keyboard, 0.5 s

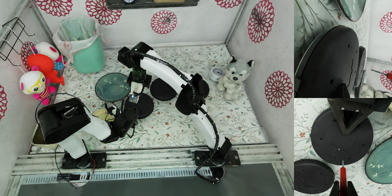R -52 683 496, -5 100 5, -97 -6 25, 9. L -79 787 445, 30 44 85, 19 -90 40, 0. Camera 832, -2 84 55, 100 2 0

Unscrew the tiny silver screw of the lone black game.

R> a1 s2 k1 e37 j2 x9 L> d10 r22 w6 i3 l6
